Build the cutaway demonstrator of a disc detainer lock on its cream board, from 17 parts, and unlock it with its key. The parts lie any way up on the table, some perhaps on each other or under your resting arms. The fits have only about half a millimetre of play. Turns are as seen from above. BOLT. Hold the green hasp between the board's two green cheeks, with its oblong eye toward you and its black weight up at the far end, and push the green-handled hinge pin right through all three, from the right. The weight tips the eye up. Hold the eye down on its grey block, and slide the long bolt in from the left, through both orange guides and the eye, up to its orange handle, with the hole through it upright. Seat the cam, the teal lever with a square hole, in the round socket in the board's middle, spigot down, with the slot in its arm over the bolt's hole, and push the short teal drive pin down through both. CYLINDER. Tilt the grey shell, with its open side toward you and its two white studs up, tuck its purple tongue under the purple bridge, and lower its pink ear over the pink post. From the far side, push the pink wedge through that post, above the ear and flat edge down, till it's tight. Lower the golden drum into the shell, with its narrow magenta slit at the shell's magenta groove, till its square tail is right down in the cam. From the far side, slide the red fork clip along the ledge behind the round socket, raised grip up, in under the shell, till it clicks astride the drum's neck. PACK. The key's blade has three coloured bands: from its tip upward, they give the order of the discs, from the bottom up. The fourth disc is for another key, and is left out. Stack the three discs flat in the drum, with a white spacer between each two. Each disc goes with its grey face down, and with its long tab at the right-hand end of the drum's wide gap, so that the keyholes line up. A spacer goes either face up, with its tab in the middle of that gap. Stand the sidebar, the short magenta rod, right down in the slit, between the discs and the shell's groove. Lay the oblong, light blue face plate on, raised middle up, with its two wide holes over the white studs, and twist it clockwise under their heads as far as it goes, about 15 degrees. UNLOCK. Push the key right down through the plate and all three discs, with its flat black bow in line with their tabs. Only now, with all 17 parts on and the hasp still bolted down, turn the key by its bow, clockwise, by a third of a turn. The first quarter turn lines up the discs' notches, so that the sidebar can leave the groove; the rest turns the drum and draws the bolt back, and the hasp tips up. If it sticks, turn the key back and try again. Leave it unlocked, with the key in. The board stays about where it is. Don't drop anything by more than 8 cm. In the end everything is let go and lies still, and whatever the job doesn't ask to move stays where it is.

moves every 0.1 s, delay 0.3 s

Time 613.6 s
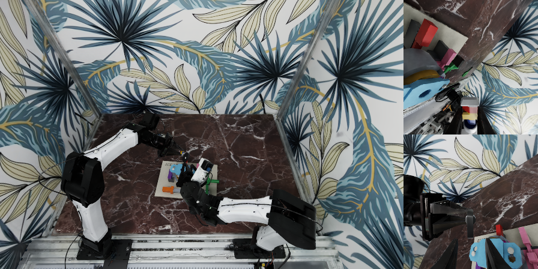C552 R485673346478516596578563507034 L479680365584554493547434559017

R497496502501499500507
R495491504501499501507
R493492515
R491493523502499501500
R492496527503499501500
R492497521503498501500
R491494517503497502500
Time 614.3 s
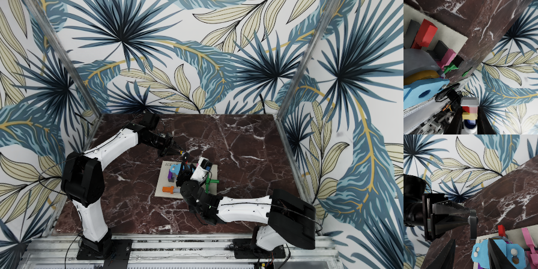C552 R484672348477516596577563508040 L479680365584554493547434559017

R491490515503498503500
R492490514503499502500
R494492512502500502500
R497495507
R499497503501500501500
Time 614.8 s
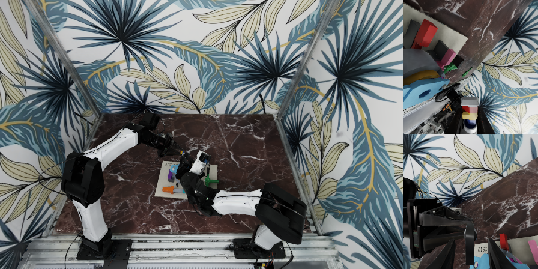C552 R482675356477516596578563508040 L479680365584554493547434559017

R500500500
R501502499501500500500
hold
R501502499
hold
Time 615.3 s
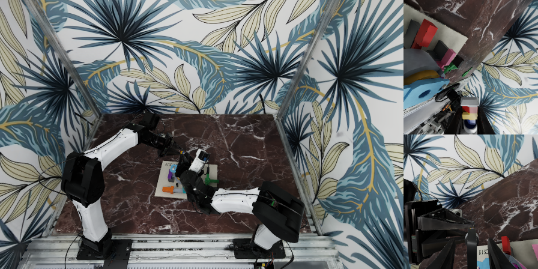C552 R482674357477516596577563508040 L479680365584554493547434559017

hold
hold
hold
hold
hold
hold
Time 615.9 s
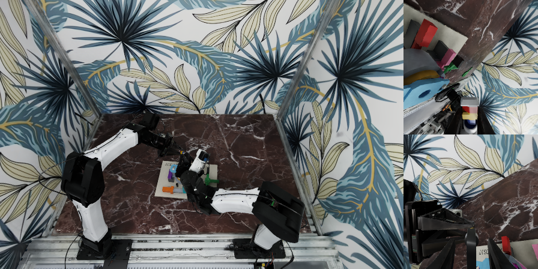C552 R482675357477516596577563508040 L479680365584554493547434559017

hold
R501501500500501500460
R501500501500501500460
R501501501500501500483
R501500501500501500492
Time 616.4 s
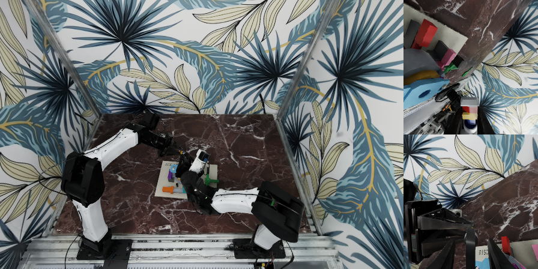C552 R482675357477515596577563509029 L479680365584554493547434559017

R500500500500500500492
R500500500500500500492
R500498501 L497500501499499500517
R499495503500501501492 L495500501498499500517
R499495503 L495500501498499500513
R498495502 L496500500
